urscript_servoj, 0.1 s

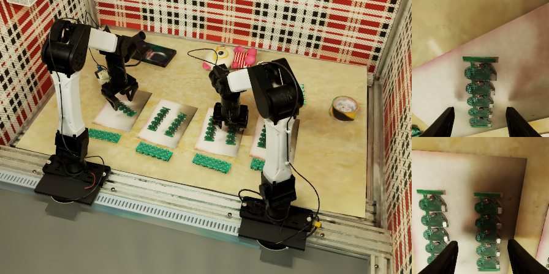R joints 38 101 60 -37 8 31, 285 -108 32, 24 2 -97, 10 -99 1, 58. L joints -5 104 64 -50 0 -67, 307 280 30, -2 0 -100, 89 -46 -1, 59. Camera -705 -290 1068, 66 18 -73, 26 -97 0
servoj([0.6640, 1.7667, 1.0524, -0.6421, 0.1416, 0.5473]) # right
rq_move(88) # right
servoj([-0.0843, 1.8110, 1.1183, -0.8812, 0.0048, -1.1735]) # left
rq_move(85) # left

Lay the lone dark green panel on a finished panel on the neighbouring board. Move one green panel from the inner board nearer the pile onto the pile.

servoj([0.6498, 1.7856, 1.0153, -0.5932, 0.1408, 0.5354]) # right
servoj([-0.0879, 1.8275, 1.0788, -0.8134, 0.0029, -1.1784]) # left
rq_move(88) # left
